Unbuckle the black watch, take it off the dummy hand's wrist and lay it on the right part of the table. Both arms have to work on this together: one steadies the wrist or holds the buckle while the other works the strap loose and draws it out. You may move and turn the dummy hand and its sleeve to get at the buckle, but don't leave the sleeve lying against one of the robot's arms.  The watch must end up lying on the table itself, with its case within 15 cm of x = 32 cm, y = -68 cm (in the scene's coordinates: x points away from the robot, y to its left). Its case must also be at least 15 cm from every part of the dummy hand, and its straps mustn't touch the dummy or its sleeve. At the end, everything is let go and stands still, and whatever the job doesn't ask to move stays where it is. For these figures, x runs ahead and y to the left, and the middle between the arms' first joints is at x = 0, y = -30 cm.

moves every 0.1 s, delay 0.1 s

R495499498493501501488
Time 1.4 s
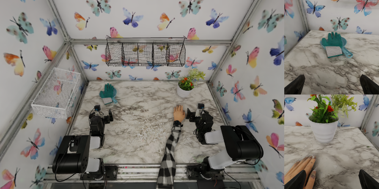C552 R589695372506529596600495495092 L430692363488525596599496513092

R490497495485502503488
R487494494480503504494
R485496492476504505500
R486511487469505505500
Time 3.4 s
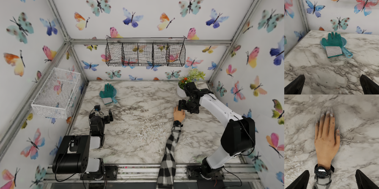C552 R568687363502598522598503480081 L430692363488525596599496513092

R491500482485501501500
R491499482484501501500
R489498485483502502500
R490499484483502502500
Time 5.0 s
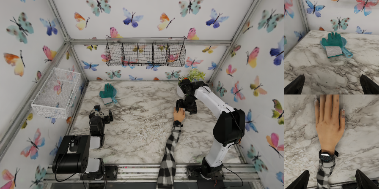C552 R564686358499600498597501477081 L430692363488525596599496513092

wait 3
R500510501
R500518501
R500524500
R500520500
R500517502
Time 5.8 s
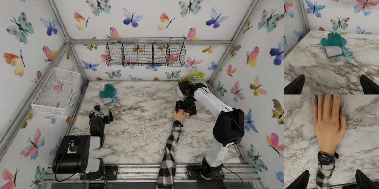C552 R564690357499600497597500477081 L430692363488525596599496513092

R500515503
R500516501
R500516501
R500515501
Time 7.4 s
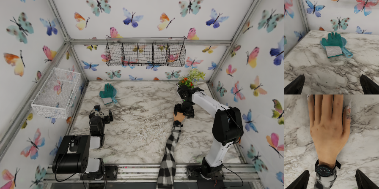C552 R564698358499600498597501477081 L430692363488525596599496513092

hold
R497511499
R494522497500501500500
R491531496500502500500
R488531499
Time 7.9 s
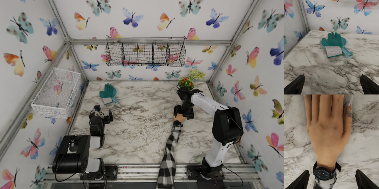C552 R564702356499600497597500477081 L430692363488525596599496513092

R489524503502502500500
R492520505503502500500
R495516506503502501500
R497516504
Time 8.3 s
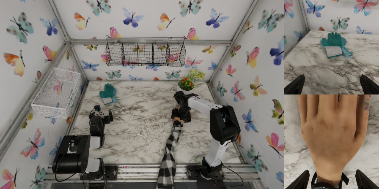C552 R561710356499600497597500476081 L430692363488525596599496513092

R497511504
R498510503
R498509503
R498510501
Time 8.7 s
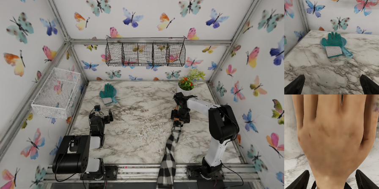C552 R561714356498600498597501475081 L430692363488525596599496513092

R499511501
R499511501
R499509501
R499506501500501500460
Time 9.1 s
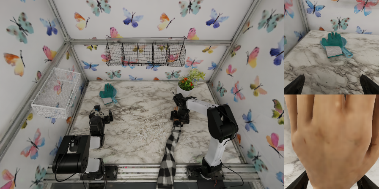C552 R561717356498600498597501475081 L430692363488525596599496513092

R499503501500501500460
R499502501500500500460
R498502500500500500460
R498502501500500500460
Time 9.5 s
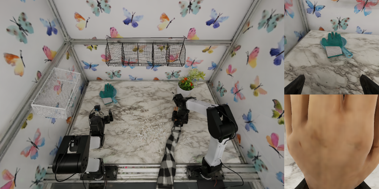C552 R561717356499600498597501475062 L430692363488525596599496513092

R498502501
R499502500
R499502500
R499502500
R499502500
R499502500
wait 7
R499486500 L508499498500505500460
R499471500 L516498496501511500460
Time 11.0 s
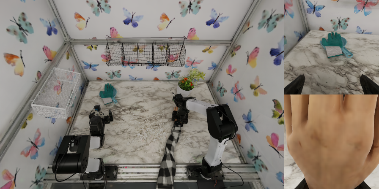C552 R561717356499600498597500475062 L430692363488526596599496513083

R499457501 L523498494501515500460
R491456500502499508490 L532495492502521499479
R485459500504498516490 L538493491503525499488
R480462499506497523490 L542493490503528499500
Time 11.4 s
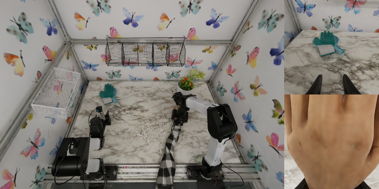C552 R559713356496600495597502475062 L436692361501525597600495500033

R477462499507496527490 L544494489503529500500
R476463500508496529490 L545494488503530500500
R474464503510496530490 L546494487503530499500
R472464505511496531490 L546494486503531499500
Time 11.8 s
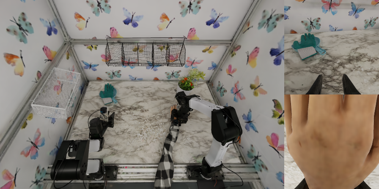C552 R553709353475597494594523476062 L446691358526523594597494475033

R470462507512495532490 L547493486503531499500
R469460508513495533490 L547493486503531499500
R469458508513495534490 L547493487504531499500
R469456508514495535490 L545491488504531499500
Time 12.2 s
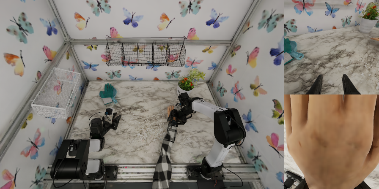C552 R546706351453588494586545477062 L458690355551522583586492449033

R468454509514495536490 L544489488505531499500
R467453509515495536490 L544486488506531499500
R467451509516495537490 L544489486505531499500
R468449509516496537490 L543492485504531499500
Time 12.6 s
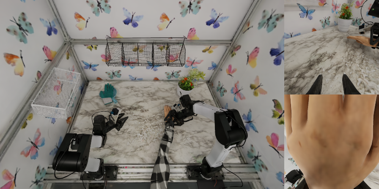C552 R539703350432573495572566479062 L471689352573519566568493427033

R468446510516496538490 L542493484504530499500
R468444511516496539490 L541493484504530498500
R468442510517495539490 L540493483504530498500
R470442510517495538490 L537493484503528498500
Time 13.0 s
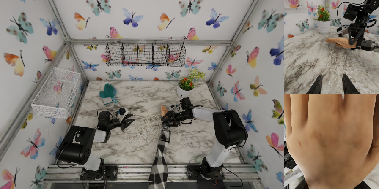C552 R532700350416553498553583480062 L483688349589517543544494410033

R472444509517494535490 L532493485503525499500
R475446508517493532490 L527495487502522499500
R482451507516493525490 L517498490501515499500
R486454506516494522490 L514500491500513499500
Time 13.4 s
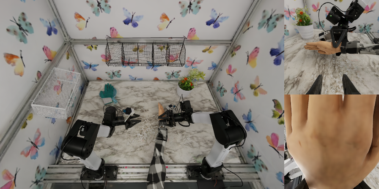C552 R526695350405532501532593482062 L492686346596514522523497403033

R488456504516494520490 L512499491500512499500
R489459503516493519490 L513497493500512499500
R490461502516493517490 L513496494501511499500
R491460502516493516490 L512498494500510499500
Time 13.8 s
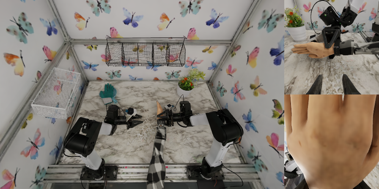C552 R523693351402521501520596483062 L496686345598514513513497401033

R492460501517494516490 L511499494500510500500
R492461500517494515490 L511499494500510500500
R494463499517495513490 L508498495500508499500
R497464500518495510490 L506499495499506499500
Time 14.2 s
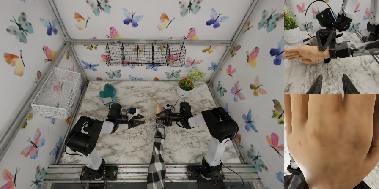C552 R521691352401512501512598482062 L499685344599514506506498400033

R499465500518495509490 L503500496499504499500
R499467500517496507490 L503499497499503499500
R500470500517496506490 L502499497500503499500
R500472500516496506490 L503499497500503499500
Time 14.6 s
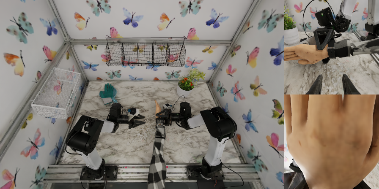C552 R520689351400509500509598484062 L499686344599514504505497400033

R500473500516497506490 L502498498
R500475502515498505490 L502498499
R500479503512499504490 L501497501
R500485503508500502490 L500498501
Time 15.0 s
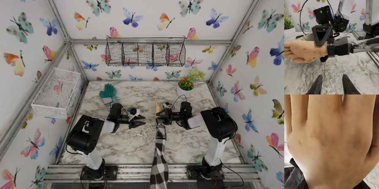C552 R520685350400506497506600493062 L500686343599513502503497400033

R501493504504501501490
R500499504
R500501504
R500502503
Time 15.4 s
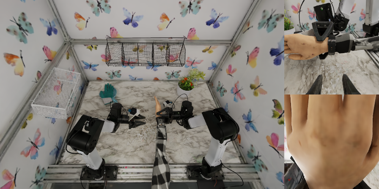C552 R520682350400504496504600498062 L500685343599513502502497400033

R500502503
R500502503
R500502503
R500502503
R500503502
R500503501
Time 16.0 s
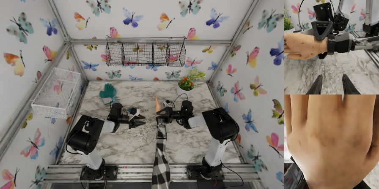C552 R520682351400504497504600499062 L500685343599513502502497400033

R500503501
R500503500
R500503500
R500503499
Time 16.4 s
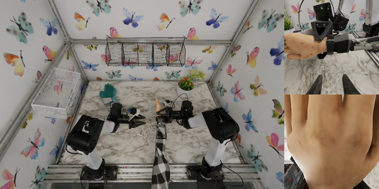C552 R520682351400504498504600499062 L500685343599513502502497400033

R500503499
R500502499 L509501501
R500502499 L516502502
R500502499 L520502504
L518502506
L514500508
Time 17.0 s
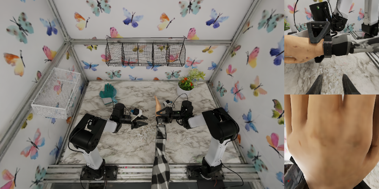C552 R520682351400504498504600499062 L504686342599513499499498400033

L511500508499497501500
L510501507499497501500
L510502506499497501500
L510504505498497501500
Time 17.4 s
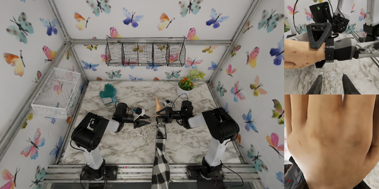C552 R520682351400504498504600499062 L508685343599513499500499400033

L510503505499497500500
L506501506
L504500505
L502500505
